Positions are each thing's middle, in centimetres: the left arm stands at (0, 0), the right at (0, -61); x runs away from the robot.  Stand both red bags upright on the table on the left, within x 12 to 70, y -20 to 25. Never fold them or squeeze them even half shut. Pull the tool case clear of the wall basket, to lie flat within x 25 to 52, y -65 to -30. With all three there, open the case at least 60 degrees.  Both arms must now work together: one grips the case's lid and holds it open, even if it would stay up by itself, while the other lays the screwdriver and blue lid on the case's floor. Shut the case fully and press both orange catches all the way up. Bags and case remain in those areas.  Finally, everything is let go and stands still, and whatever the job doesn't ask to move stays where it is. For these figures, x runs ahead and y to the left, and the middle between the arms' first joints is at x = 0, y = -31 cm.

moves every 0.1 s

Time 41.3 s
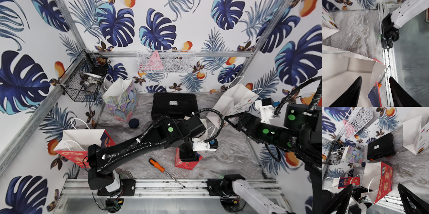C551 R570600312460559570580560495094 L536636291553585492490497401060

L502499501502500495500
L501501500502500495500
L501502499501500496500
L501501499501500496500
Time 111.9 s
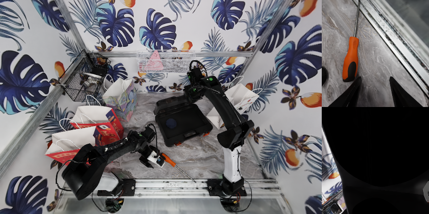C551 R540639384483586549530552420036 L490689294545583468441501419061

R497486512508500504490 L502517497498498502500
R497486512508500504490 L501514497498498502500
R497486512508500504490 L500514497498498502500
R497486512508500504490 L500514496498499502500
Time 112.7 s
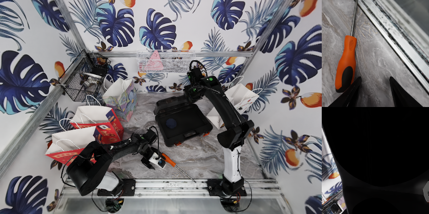C551 R540639384483586549530552420036 L492694293546583468441502420061

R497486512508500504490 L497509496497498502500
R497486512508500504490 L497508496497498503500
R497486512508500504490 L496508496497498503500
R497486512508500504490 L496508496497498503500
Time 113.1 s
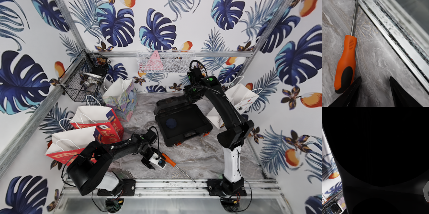C551 R540639384483586549530552420036 L492695293546583468441501419061

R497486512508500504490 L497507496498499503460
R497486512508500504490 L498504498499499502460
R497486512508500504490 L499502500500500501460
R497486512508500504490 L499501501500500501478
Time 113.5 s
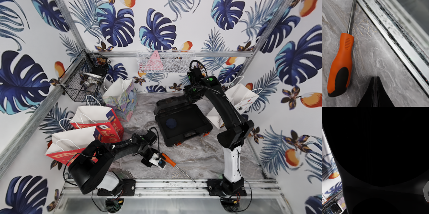C551 R540639384483586549530552420036 L491696292545583467442499419004

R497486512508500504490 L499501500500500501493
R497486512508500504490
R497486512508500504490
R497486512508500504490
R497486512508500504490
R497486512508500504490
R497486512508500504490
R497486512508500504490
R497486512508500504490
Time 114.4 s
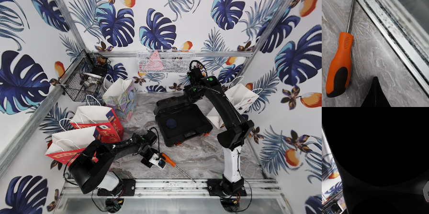C551 R540639384483586549530552420036 L491696292544583467442498418000

R497486512508500504490
R497486512508500504490
R496486512508500504490
R497486512508500504490 L499480501500500500520
R497486512508500504490 L499461502500500500520
R497486512508500504490 L509447514502502500536
R497486512508500504490 L517445524503505502523
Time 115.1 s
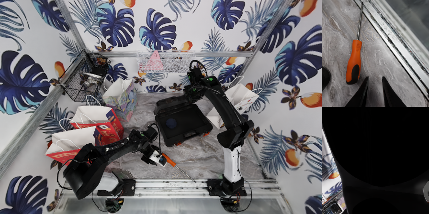C551 R540639384483586549530552420036 L494685296545584469442501419035

R497486512508500504490 L517463523502506504530
R497486512508500504490 L511483515500506506519
R497486512508500504490 L504496507498505507510
R497486512508500504490 L503498507499505506500
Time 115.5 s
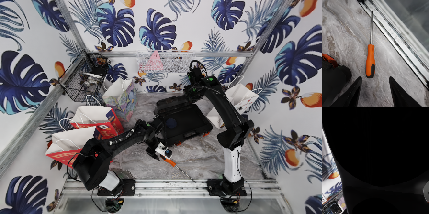C551 R540639384483586549530552420036 L499678302540586468439499421059

R497486512508500504490 L505495509501504503500
R497486512508500504490 L505495508501504502500
R497486512508500504490 L505496507501504501500
R497486512508500504490 L505497507501504501500
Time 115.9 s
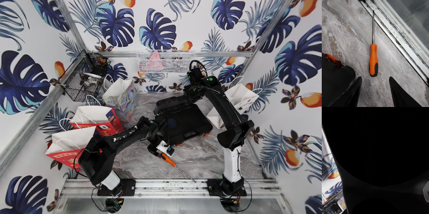C551 R540639384483586549530552420036 L501677305537587467437498422059

R497486512508500504490 L506497507501503501500
R497486512508500504490 L506496508502503501500
R497486512508500504490 L505497506501503501500
R497486512508500504490 L502498504
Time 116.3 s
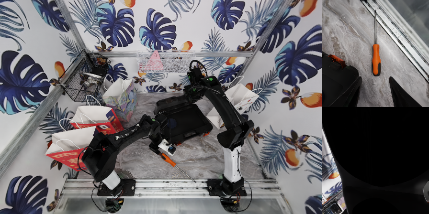C551 R540639384483586549530552420036 L502676306536588468436498423060

R497486512508500504490 L501499502
R497486512508500504490
R497486512508500504490 L501499502
R497486512508500504490 L501499502
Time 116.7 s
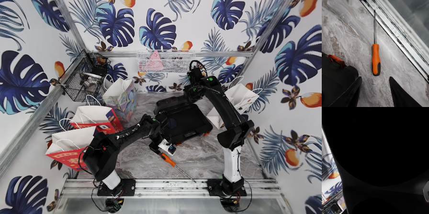C551 R540639384483586549530552420036 L502676306535588467436497424060

R497486512508500504490 L501499502
R497486512508500504490
R497486512508500504490
R497486512508500504490
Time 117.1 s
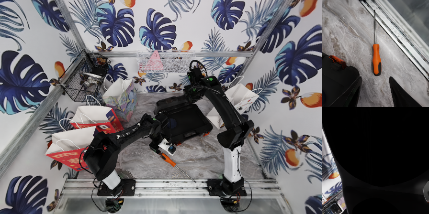C551 R540639384483586549530552420036 L502676307535588467434498425060

R497486512508500504490
R497486512508500504490 L503511496500499500500
R497486512508500504490 L507522492500498500500
R497486512508500504490 L510532488
R497486512508500504490 L511536488500496500500
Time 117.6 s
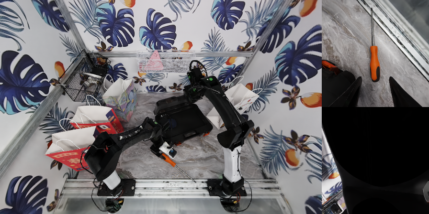C551 R540639384483586549530552420036 L504682303534588466433497426060

R496486512508500504490 L510526495501495499500
R497486512508500504490 L510522499502495498500
R497486512508500504490 L509519500502495498500
R497486512508500504490 L507518499501496499500
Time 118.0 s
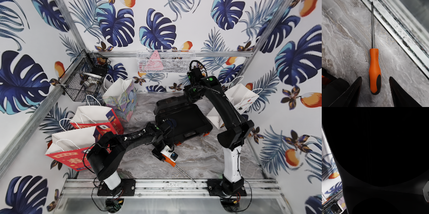C551 R540639384483586549530552420036 L506687302535588467435498424060

R497486512508500504490 L505518498500497499500
R497486512508500504490 L505516499501497499500
R497486512508500504490 L504515498
R497486512508500504490 L503511498
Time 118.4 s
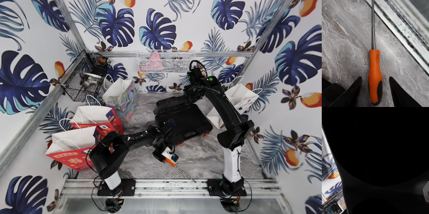C551 R540639384483586549530552420036 L507692301535588468435498424060

R497486512508500504490 L503511499
R497486512508500504490 L502511499
R497486512508500504490 L501514497
R497486512508500504490 L501514497
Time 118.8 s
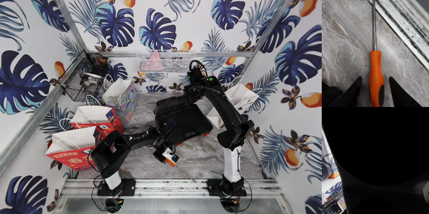C551 R540639384483586549530552420036 L508694301536588469435499424060

R497486512508500504490 L501511498
R497486512508500504490 L501508499
R497486512508500504490 L500505498
R497486512508500504490 L499505498
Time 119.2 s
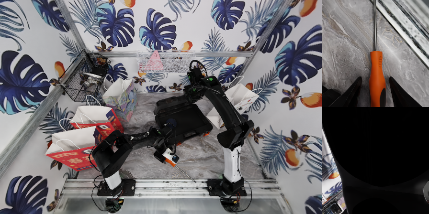C551 R540639384483586549530552420036 L508695301536588469435499424060

R497486512508500504490 L499505497
R497486512508500504490 L499505497
R497486512508500504490 L499504498
R497486512508500504490 L500502500500499500460
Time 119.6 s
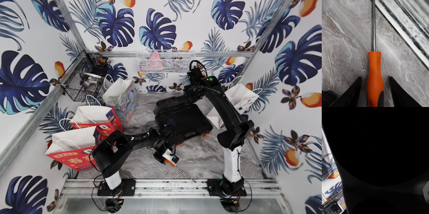C551 R540639384483586549530552420036 L508696300536588469436498423060

R497486512508500504490 L500500501500499500460
R497486512508500504490 L500500500500500500460
R497486512508500504490 L500500500500500500469
R497486512508500504490 L500500500500500500469
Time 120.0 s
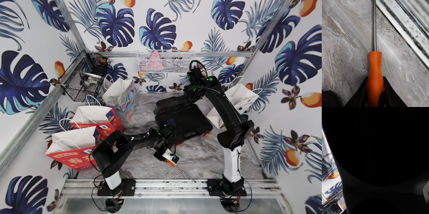C551 R540639384483586549530552420036 L508696300536588469437499423032

R497486512508500504490 L500500500500500500469
R497486512508500504490
R497486512508500504490
R497486512508500504490
R497486512508500504490
R497486512508500504490
R497486512508500504490
R497486512508500504490
R497486512508500504490
R497486512508500504490 L500485500496500496490
R497486512508500504490 L500470500493500492490
R497486512508500504490 L501455498490501488490
R497486512508500504490 L505442499489501484490
R497486512508500504490 L508437505491497482490
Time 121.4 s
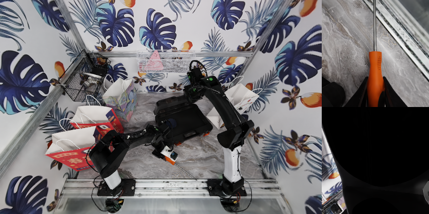C551 R540639384483586549530552420036 L507689301542583463439496421032

R497486512508500504490 L506440508491492483490
R497486512508500504490 L503454516493485487490
R497486512508500504490 L503465522495480491490
R497486512508500504490 L505472528497476494490
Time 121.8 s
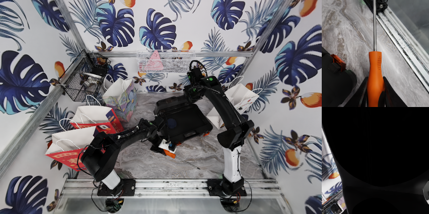C551 R540639384483586549530552420036 L506680306552578465449496414032

R497486512508500504490 L507476533499474495490
R497486512508500504490 L508478538501473495490
R497486512508500504490 L507480541502472496490
R497486512508500504490 L507482544503471498490
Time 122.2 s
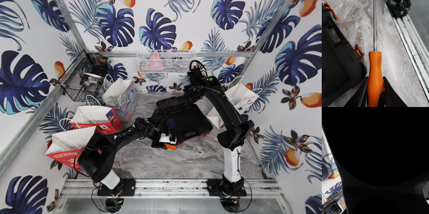C551 R540639384483586549530552420036 L507678316559578479475493403032

R497486512508500504490 L507482546504470498490
R497486512508500504490 L508483548505470498490
R497486512508500504490 L510483551505470498490
R497486512508500504490 L512484554506470498490
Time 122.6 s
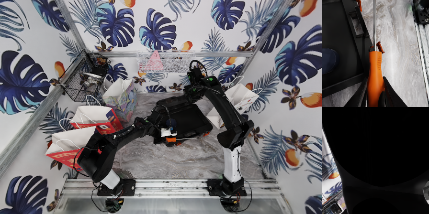C551 R540639384483586549530552420036 L508678326560580496503492400032

R497486512508500504490 L515487557506469498490
R497486512508500504490 L522495557506472500490
R497486512508500504490 L527501554505475501490
R497486512508500504490 L523496541506483500490
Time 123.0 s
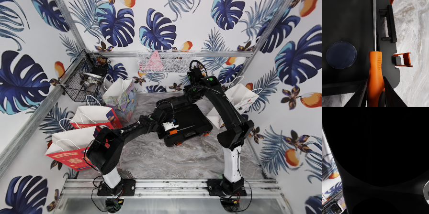C551 R540639384483586549530552420036 L512682339554583510528493404032

R497486512508500504490 L526498532506489501490
R497486512508500504490 L528501527505494502490
R497486512508500504490 L525498524505496501490
R497486512508500504490 L522503519503498502490
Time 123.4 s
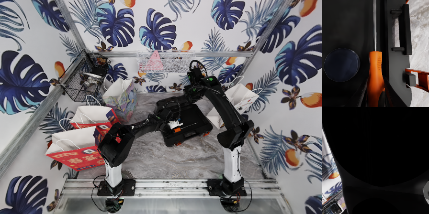C551 R540639384483586549530552420036 L518686343549586513534495406032

R497486512508500504490 L518503517503498502490
R497486512508500504490 L518500517503498502490
R497486512508500504490 L516501514503499502490
R497486512508500504490 L514500511503499501490
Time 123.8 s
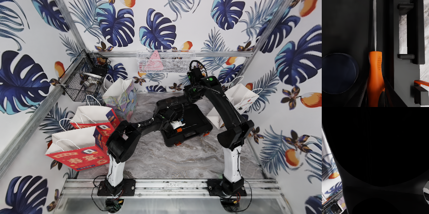C551 R540639384483586549530552420036 L522690345545588513535496406032

R497486512508500504490 L513500512503499501490
R497486512508500504490 L512499512503499500490
R497486512508500504490 L511495511503499499490
R497486512508500504490 L508495510503499499490
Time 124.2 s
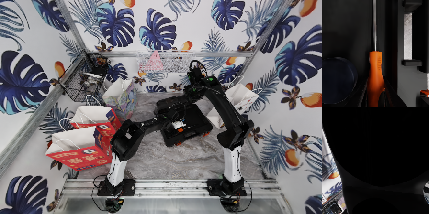C551 R540639384483586549530552420036 L524693346543589512535496406032

R497486512508500504490 L507498509503499499490
R497486512508500504490 L508501509503500499490
R497486512508500504490 L508503509503500499490
R497486512508500504490 L507502508503500499490
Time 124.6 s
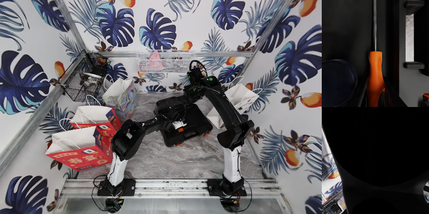C551 R540639384483586549530552420036 L525694347544589513535496406032

R497486512508500504490 L506502507
R497486512508500504490 L505501506
R497486512508500504490 L505501506
R497486512508500504490 L505501506
R497486512508500504490 L504501506
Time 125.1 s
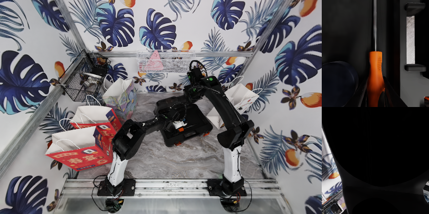C551 R540639384483586549530552420036 L525694348544589514535497406032

R497486512508500504490 L503501505
R497486512508500504490 L501501503
R497486512508500504490 L500501502
R496486512508500504490
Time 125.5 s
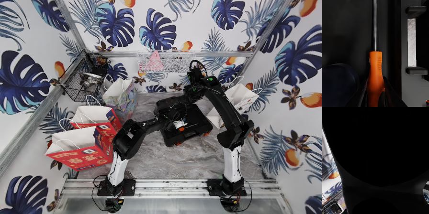C551 R540639384483586549530552420036 L526694349544588515535498406032

R497486512508500504490
R497486512508500504490 L499501501500500501516
R497486512508500504490 L499501500500500501516
R497486512508500504490 L499501500500500500515
R497486512508500504490
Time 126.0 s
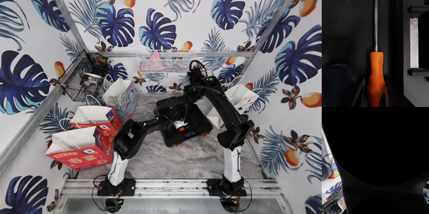C551 R540639384483586549530552420036 L526694349544588515535499406046

R497486512508500504490
R497486512508500504490 L499499498
R497486512508500504490 L494487496
R497486512508500504490 L489475494
R497486512508500504490 L480465490
R497486512508500504490 L473454487
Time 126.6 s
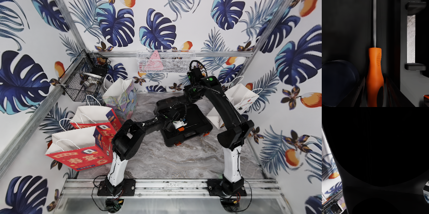C551 R540639384483586549530552420036 L524692347542589514536498407047

R497486512508500504490 L474453490
R497486512508500504490 L472456486502501496500
R497486512508500504490 L469463480501502495500
R497486512508500504490 L466468475501502495500
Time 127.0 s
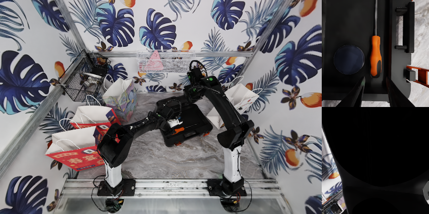C551 R540639384483586549530552420036 L516683345543589516537499407047

R497486512508500504514 L467466475503502491500
R497486512508500504510 L469467474504502489500
R497486512508500504509 L470468473505503487500
R499493501503500501500 L484473484506503489500
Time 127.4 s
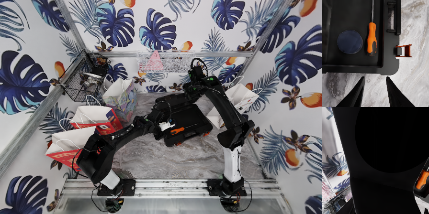C551 R538636389478580555528560425046 L502676335548586517538497407047

R505501488 L485473484506503488500
R508505478499501499500 L482473482507503487500
R511507471 L474473476506503486500
R512508468498501499500 L473468476508503485500
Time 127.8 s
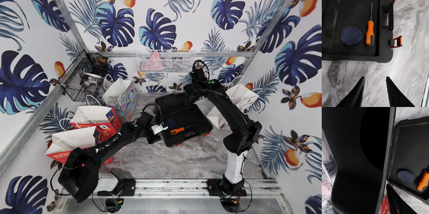C551 R539636386477577559527564428046 L494672329555581520538497408047

R512511467498501498500 L475468475508504485500
R512517466495501497500 L477473474507504486500
R514522462494501497500 L486480481505504490500
R515526459494501497500 L496488486502505494500
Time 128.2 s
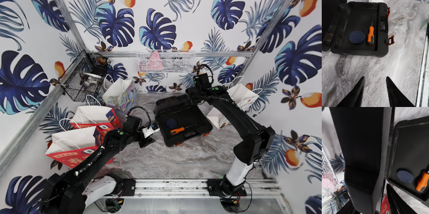C551 R541636381475572564525569432046 L486665324564573526539499408047

R517532454494501497495 L502493491501505496500
R517535453494501497495 L502495493500504497500
R517539456498501498476 L501495494500503497500
R516541458502501500478 L501495494500503497500
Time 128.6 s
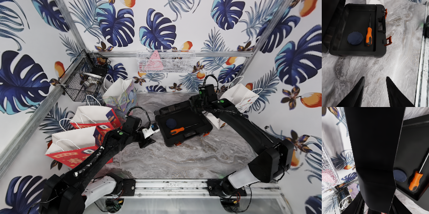C551 R545640372473568569523574437037 L486665323565572524536498407047

R516546459505502501470 L500495495
R516548459507502502470 L500496496
R515552460509502503464 L500496498
R515556462510502503464
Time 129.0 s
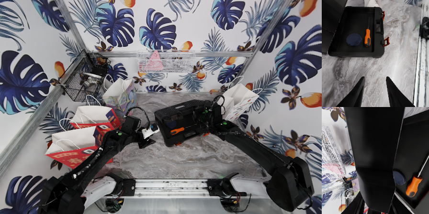C551 R549648362468547582516588456037 L486664322567571523534497406047

R514559465510502503464
R513560468510502503490
R511560472510502503490
R510560475509502503490
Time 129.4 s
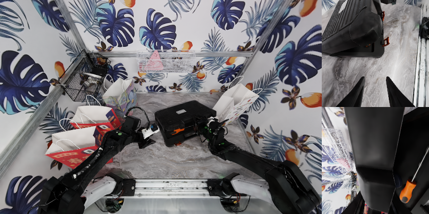C551 R552659354465524591508597477037 L486664322567571523534497406047

R508559479508502503490
R507558482507502503490
R505545487502502500514
R504532491497502499514
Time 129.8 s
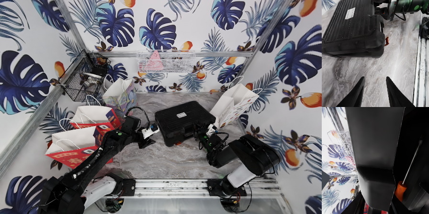C551 R553669350464506593502600494037 L486664322567571523534497406047

R503527492491501496512
R502518493493501497500
R502517494493501497500
R502517494493501497500
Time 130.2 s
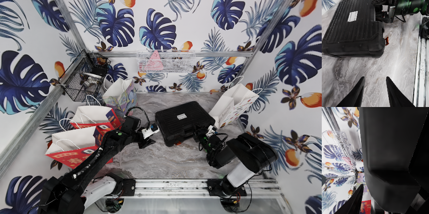C551 R554672349465510593503599490049 L486664322567571523534497406047

R501515496486501495509
R500512498479500492509
R500509498475500491511
R500510498474500490507
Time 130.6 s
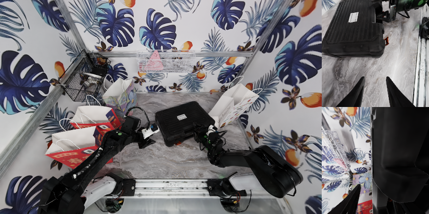C551 R554672349467525591509597476063 L486664322567571523534497406047

R502516491479500493500
R505520484485500495500
R507518479489500497500
R508519475491500497500
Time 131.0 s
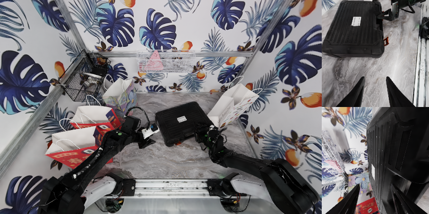C551 R555672346468534588512594468065 L486664322567571523534497406047

R511511470492500497500
R513505466493500498500
R516500462493500496500
R518502458491499494500
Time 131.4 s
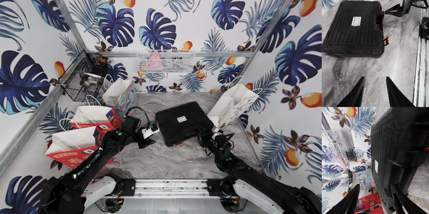C551 R558664337466529590510596473065 L486664322567571523534497406047

R515515467489499493500
R515530476488496485500
R515541484488493477500
R515541488491489473500
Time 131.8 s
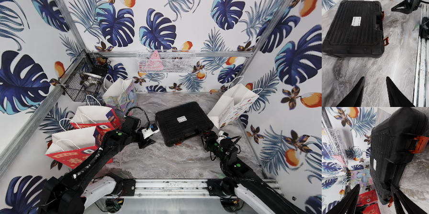C551 R561664332467532589517594472065 L486664322567571523534497406047

R513533491495486472500
R510528492498483472500
R507526492499482473500
R506525493500481473500
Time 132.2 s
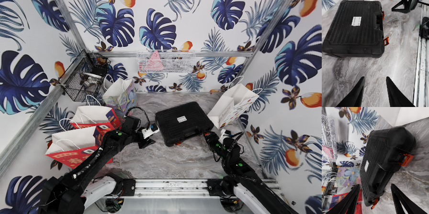C551 R567669332469539586545586477065 L486664322567571523534497406047

R506525493500481473500
R506525493500481473495
R506523493500481474495
R506522493500481474500
